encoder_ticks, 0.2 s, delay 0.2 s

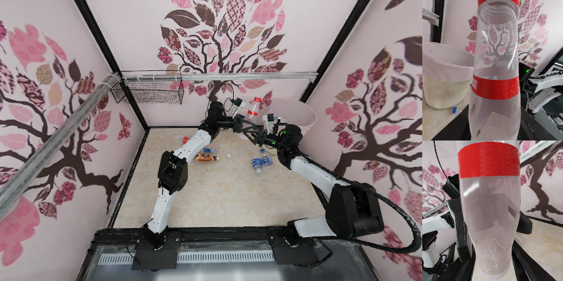R joints 6 86 55 30 -52 26, 403 -127 314, 52 85 -1, 75 -47 -46, 50. L joints -32 132 122 13 65 -28, 420 -141 350, -12 -99 1, -90 12 41, 51. Camera -55 59 799, 64 -1 -77, -2 -100 0
2122,3029,2674,2388,1455,2348,50,1684,3545,3438,2195,2790,1732,51

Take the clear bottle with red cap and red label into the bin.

2121,3026,2675,2394,1454,2347,34,1684,3552,3446,2172,2795,1739,34
